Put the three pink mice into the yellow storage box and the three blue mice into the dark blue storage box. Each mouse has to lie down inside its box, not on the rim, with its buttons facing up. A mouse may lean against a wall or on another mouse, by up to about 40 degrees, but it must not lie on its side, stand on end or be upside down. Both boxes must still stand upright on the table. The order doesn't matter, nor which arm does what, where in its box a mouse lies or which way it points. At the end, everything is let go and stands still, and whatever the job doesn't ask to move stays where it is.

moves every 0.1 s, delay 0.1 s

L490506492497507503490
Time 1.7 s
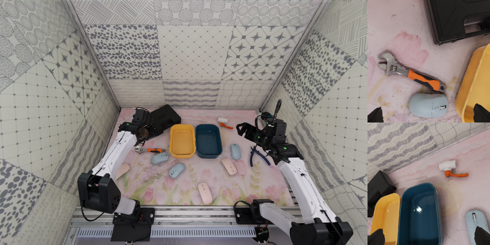C550 R579652368478555580588547492093 L450673370495588547591484539093

L480512484494514506490
L472516477492520507495
L470514473492524508500
L472513472492528507500
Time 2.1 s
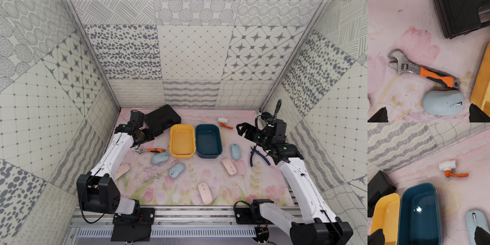C550 R579652368478555580588547492093 L443678366496590542595490531084

L474514471492530507500
L475516470491531507500
L476517470491531506500
L477516470491532505500
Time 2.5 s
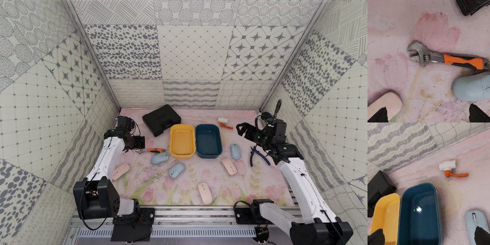C550 R579652368478555580588547492093 L432683359498594535600499508084

L476516470492532505500
L477516470492532504500
L478517470492533503500
L479518471492533502500
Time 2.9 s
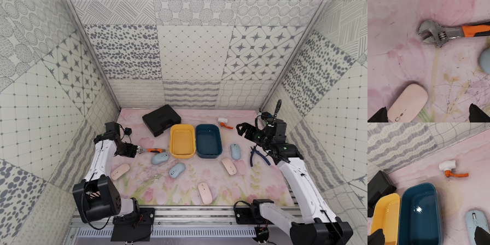C550 R579652368478555580588547492093 L422688351500596527598505482084

L480521471492533501500
L481525471491533500500
L484525473491532498500
L491519480494526498500
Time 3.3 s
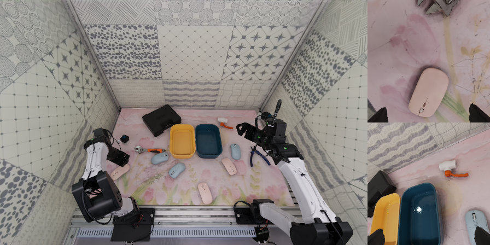C550 R579652368478555580588547492093 L412694343503598520590507457084

L496517483495523497500
L498516485496520496500
L497516487496517496500
L498515488496514496500
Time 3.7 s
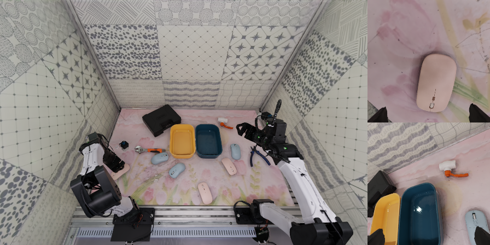C550 R579652368478555580588547492093 L407698339505599514579505439084

L501512491497512496500
L503510493498508496500
L504511493498505496500
L504512493498503496500
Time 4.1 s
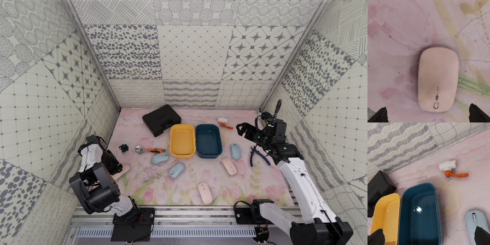C550 R579652368478555580588547492093 L405702337506599512572504431084

L504512493498502496500
L503512494498502496500
L504509495498501496500
L505506495499501496500
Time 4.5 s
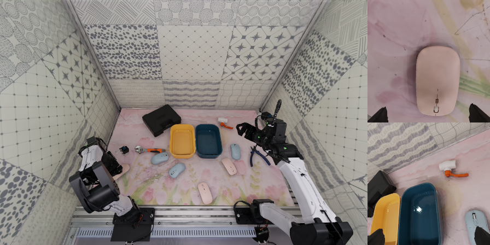C550 R579652368478555580588547492093 L405704337507599511571503429084

L505504495499500496500
L506503494498500496500
L506502495498500496500
L506502495498500496500
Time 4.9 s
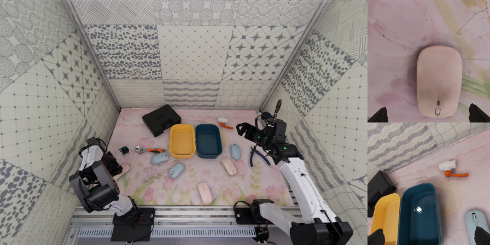C550 R579652368478555580588547492093 L405705337507599511570503429084

L506502495498500496500
L506502495498500496500
L505502496498500497500
L504501497
L502500498
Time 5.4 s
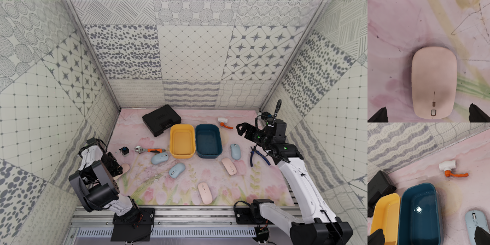C550 R579652368478555580588547492093 L406705336510599510570500429084

hold
hold
hold
hold
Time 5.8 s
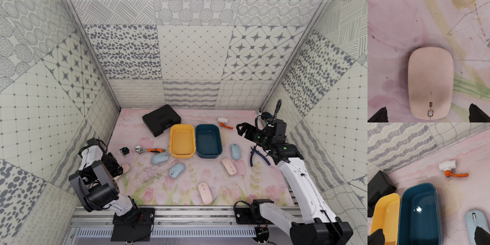C550 R579652368478555580588547492093 L406706335510599509570499429084

L500509500
L501516500501501500500
L501520501
L498513504
L496510508503501502500
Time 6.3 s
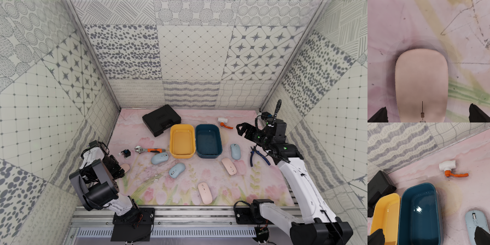C550 R579652368478555580588547492093 L408710333512599507570496428084

L496508508503501502500
L497510507503501502500
L498510506
L498510506
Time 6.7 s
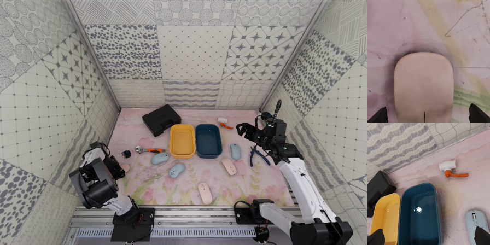C550 R579652368478555580588547492093 L408713334512599508570497428084

L498509507
L499509507
L499505507502501501493
L498503506502500501493
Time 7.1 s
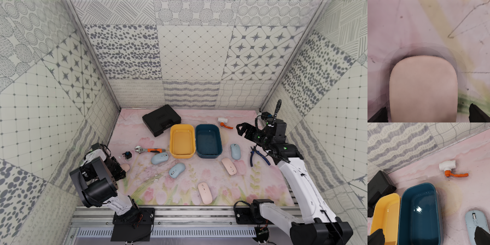C550 R579652368478555580588547492093 L408716334512599508570498428083

L498501506502500501495
L498500505
L499500505
L499500505
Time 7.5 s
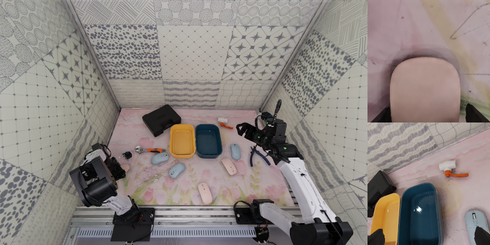C550 R579652368478555580588547492093 L407716334512599509570498428077

L499500504501500501474
L499500503501500501474
L499500502500500501486
L500500501500500501495
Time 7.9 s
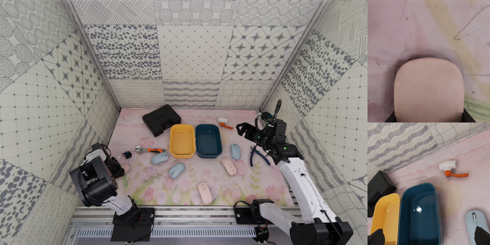C550 R579652368478555580588547492093 L407716335511599510570499428056

L500500501500500501495
L499500501500500501495
L499500501500500501505
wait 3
L502485503
L506471505
L513460510501503501500
L517453514503505501500
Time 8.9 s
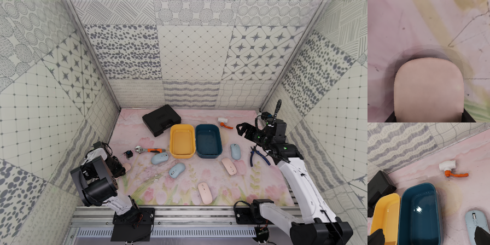C550 R579652368478555580588547492093 L409714337512599509568499427056

L525459516503507501500
L531467515501507500500
L530474513500506500500
L530476515501505500500
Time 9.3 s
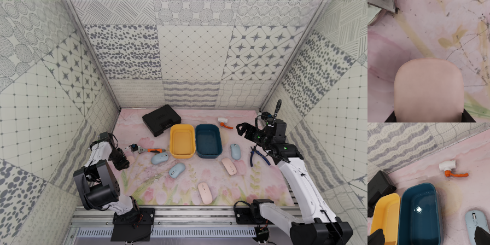C550 R579652368478555580588547492093 L418704343511599511560502420056

L529478518502505501500
L530479521503505501500
L531483523503505501500
L531486524503505501500
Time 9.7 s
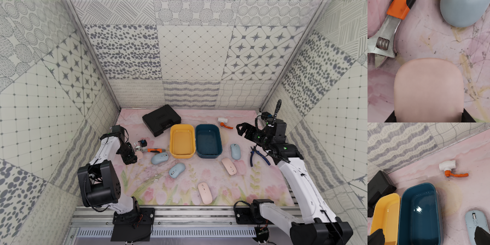C550 R579652368478555580588547492093 L428700349512599511552503415056

L530490524502505501500
L530490525502505502500
L529490527503505502500
L528490528504505502500
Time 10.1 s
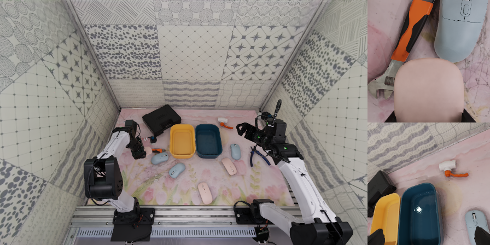C550 R579652368478555580588547492093 L442698357514598512542505410056

L528490528504505503500
L529489530505505503500
L529489530505505503500
L529489530505505502500
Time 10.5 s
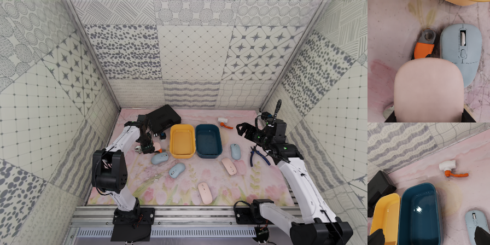C550 R579652368478555580588547492093 L453697365514598512533507406056

L529490530505505502500
L528490530505506503500
L529491529504506503500
L529490528504506503500
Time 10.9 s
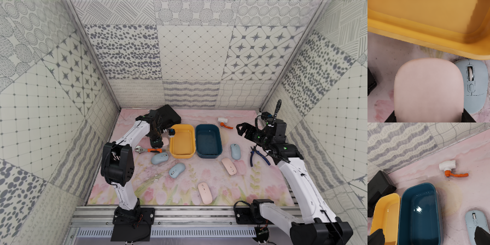C550 R579652368478555580588547492093 L464696372515598514526510404056

L529491527504506503500
L529491526504507503500
L529491527504507503500
L528492527503507503500
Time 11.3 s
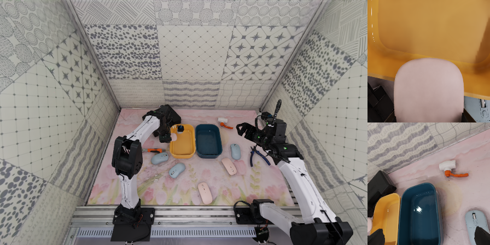C550 R579652368478555580588547492093 L478695382515597516515514402056

L527493526503507503500
L524494523503507503500
L520495519503507504500
L515495515502506504500
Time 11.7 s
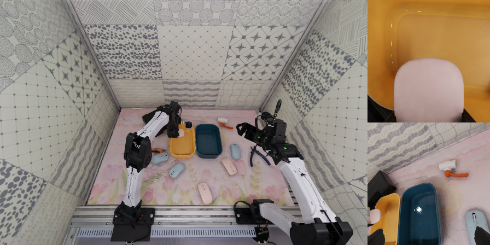C550 R579652368478555580588547492093 L489694390516597518508517402056

L508495512502504503500
L504497509501503503500
L502498509502503503500
L503497510502503503500
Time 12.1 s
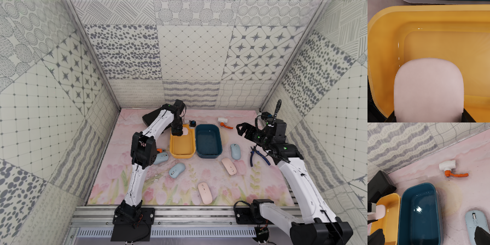C550 R579652368478555580588547492093 L494694393516597518503517402056

L504498509502503503500
L503498508502502502500
L502498507502502502500
L501498508502502502500
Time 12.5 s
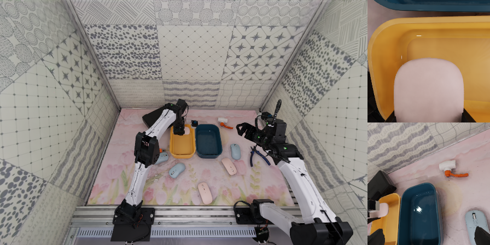C550 R579652368478555580588547492093 L497695395516597517501517402056

L501497509503502502500
L499497507502501502500
L497496505502501502500
L496495505502501502500
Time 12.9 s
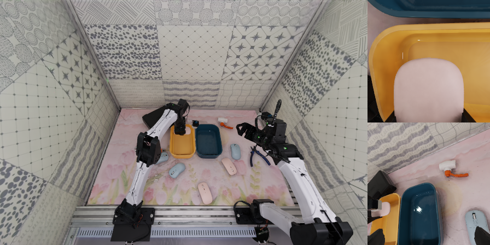C550 R579652368478555580588547492093 L498696396516597517500517402056

L495495504502501502500
L495495505502500502500
L495496505502500502500
L496496505
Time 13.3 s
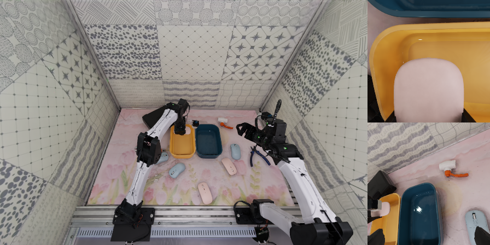C550 R579652368478555580588547492093 L498695396515597518499518402056

L497498503
L498500501
hold
hold
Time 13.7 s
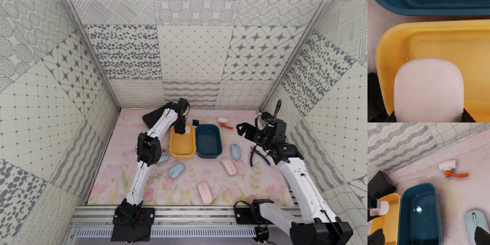C550 R579652368478555580588547492093 L498694397514597519499519402056

hold
L501512507
L503524514
L503522513
L503524513501499499500
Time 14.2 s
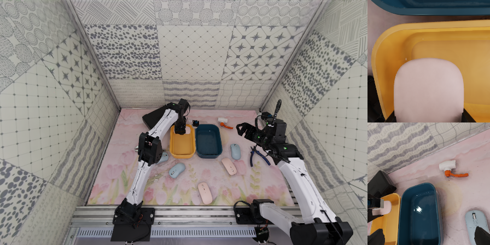C550 R579652368478555580588547492093 L498697398513597518498518402056

L502518513503498498500
L502517514503498498500
L500514511502498499500
L499515509
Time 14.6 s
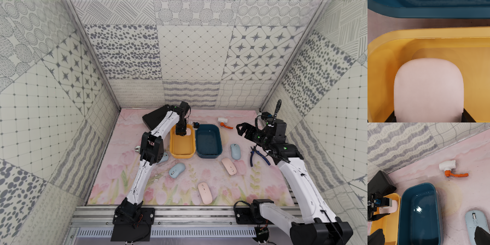C550 R579652368478555580588547492093 L499705401513598518498518402056

L499514507
L498514506
L498515505
L497514504
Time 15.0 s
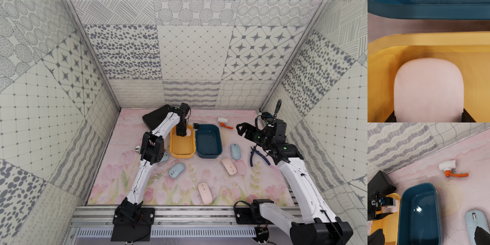C550 R579652368478555580588547492093 L500708402513597518498519402056

L498513505
L497514504
L498511504
L497510503
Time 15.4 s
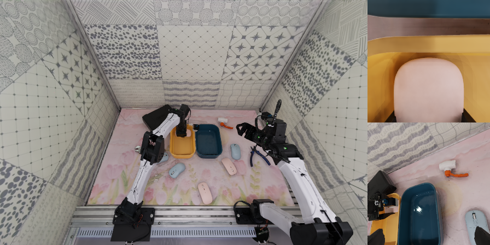C550 R579652368478555580588547492093 L500711402513597519498519402056

L497507503
L497506503
L497505502
L497505502
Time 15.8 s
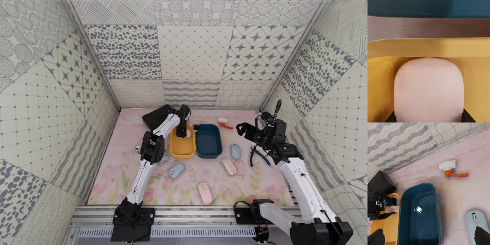C550 R579652368478555580588547492093 L500712403514597519498520402056

L497505501
L498505500
L499503500
hold
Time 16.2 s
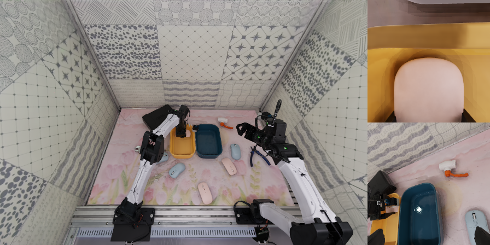C550 R579652368478555580588547492093 L499714403513597519499519402056

hold
L501498500
L501498500
L501498500
L501498500
hold
L501498500
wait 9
L500498500500500499514
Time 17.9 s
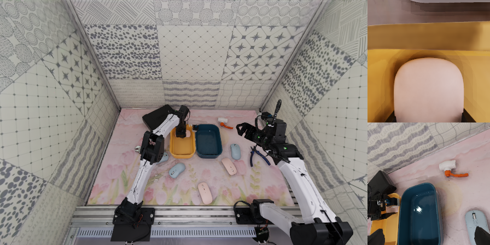C550 R579652368478555580588547492093 L499714403513597519500519402056

L500498500500500499507
hold
hold
hold
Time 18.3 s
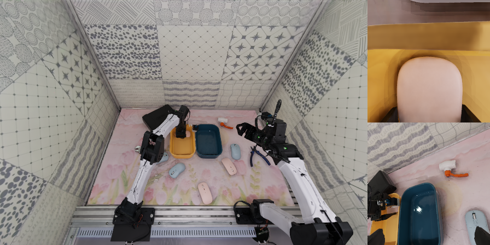C550 R579652368478555580588547492093 L499714403513597519500519402063

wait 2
L502481496
L503463492
L505453484501502500500
L507450477501504501500
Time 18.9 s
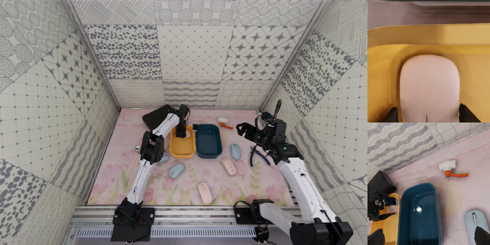C550 R579652368478555580588547492093 L499711403514597519500519402063

L510458465499509503500
L512467456498514505500
L509480457497515506500
L507488456496517507500
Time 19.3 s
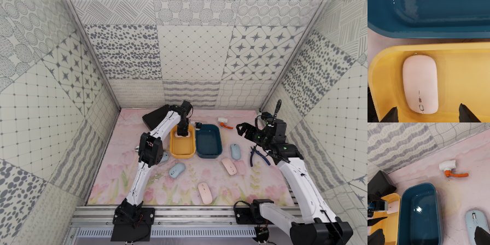C550 R579652368478555580588547492093 L503698394515597519493520402063

L506492457497518507500
L506493457497518507500
L508493455498520506520
L510494456499520505520
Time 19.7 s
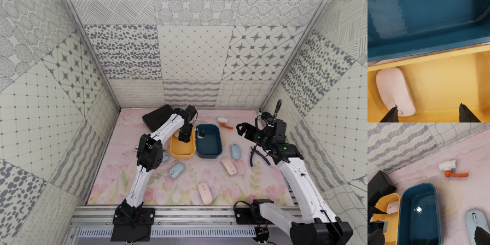C550 R579652368478555580588547492093 L507696381513599512476514404068

L508496457499520505512
L509497459499520504500
L510498459499520504500
L509499460499519503500
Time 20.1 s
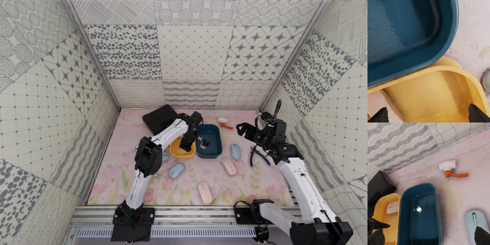C550 R579652368478555580588547492093 L511696368511599506458510410083

L510500458499520503500
L510499457499520503500
L510499459499520502500
L510499458498520502500
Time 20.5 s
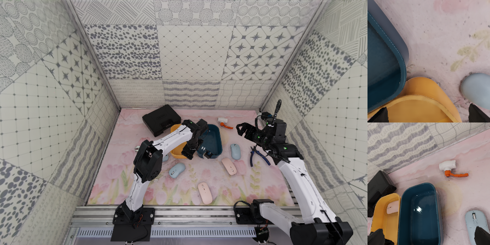C550 R579652368478555580588547492093 L515697355509600502441507419083

L509500457497520502500
L509500458497519501500
L509502455496520501500
L509502454496520501500
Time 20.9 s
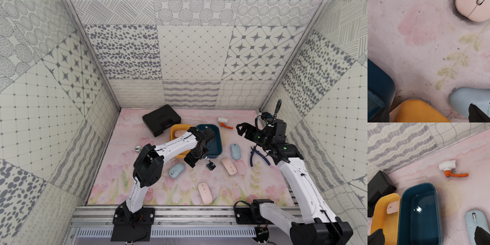C550 R579652368478555580588547492093 L519697344507600499429504430083

L509502456496519501500
L509503456496519500500
L508504455496520500500
L507504457496519500500
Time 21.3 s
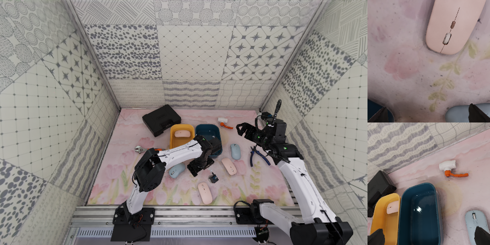C550 R579652368478555580588547492093 L524699329505600493416501446083

L507506461496518500500
L505507467496516499500
L502508473496513500500
L501507477497511500500
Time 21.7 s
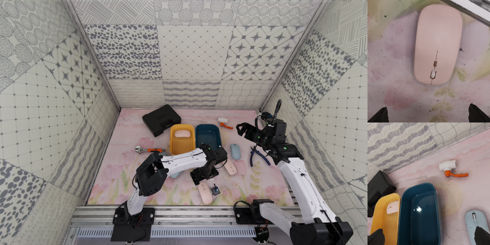C550 R579652368478555580588547492093 L527701319505599490409500459083

L501505480497510500500
L499505483497509500500
L497507486498507501500
L496509488498505501500
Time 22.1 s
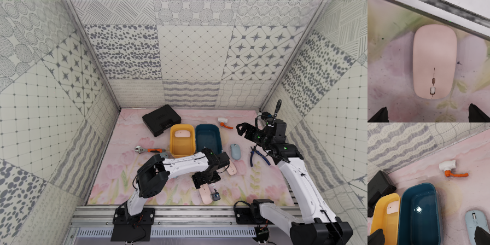C550 R579652368478555580588547492093 L529702314505599488405501467083

L496509489498504502500
L497509489498504501500
L497509489498503501500
L496509490498503502500
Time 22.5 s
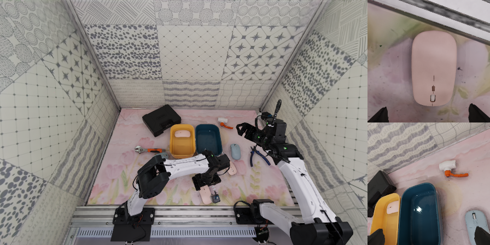C550 R579652368478555580588547492093 L530704312505599487405501470083

L495506492498503502500
L495504494499502502500
L495505494499502502500
L494505494499502503500
